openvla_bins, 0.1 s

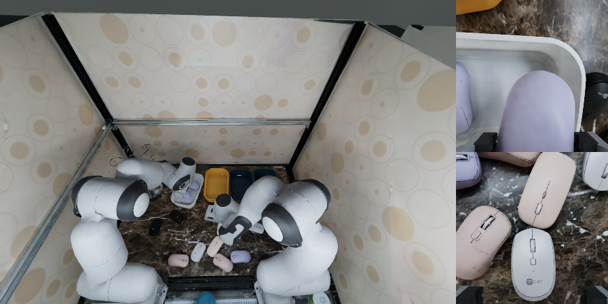R -28 400 1030, -3 66 75, -98 -16 10, 74. L -274 245 1124, -26 70 66, -20 63 -75, 57. Camera 1128, 3 -66 -75

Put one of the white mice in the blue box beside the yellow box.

128 128 128 128 128 128 247 128 128 128 128 128 128 54
